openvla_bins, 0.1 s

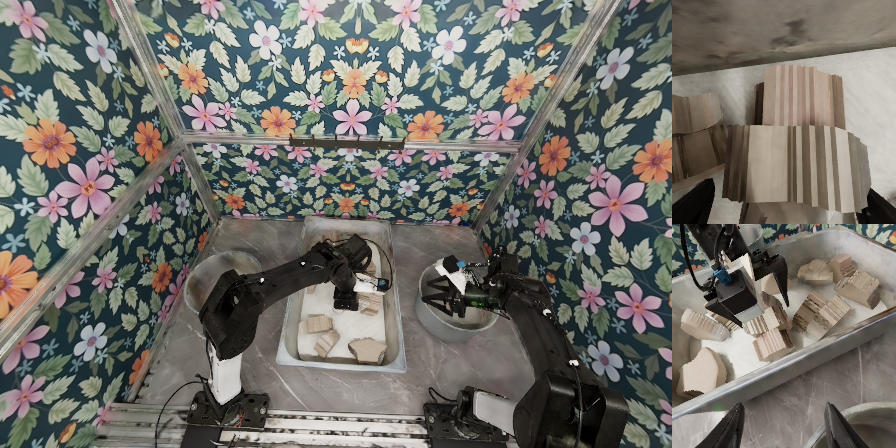R 255 184 722, -81 7 59, 46 -54 70, 53. L 58 213 814, 32 56 77, -16 83 -53, 91. Camera 865, 1 -69 -72

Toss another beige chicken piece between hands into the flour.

128 128 128 128 128 128 148 129 130 131 128 128 128 255
